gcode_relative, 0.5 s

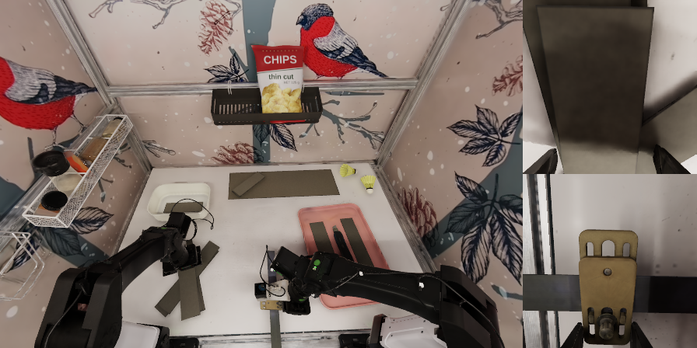R 109 -51 61, -8 29 -95, 100 0 -8, 33. L 240 275 23, 8 0 -100, 27 -96 2, 70. Camera -62 18 811, 68 -1 -73, -2 -100 -1

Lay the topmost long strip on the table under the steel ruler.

T1 G91 G1 X0.0 Y0.0 Z0.0 A0.0 B0.0 C0.0 S18.5
T2 G91 G1 X0.3 Y-0.3 Z-0.3 A0.0 B0.0 C0.0 S71.0
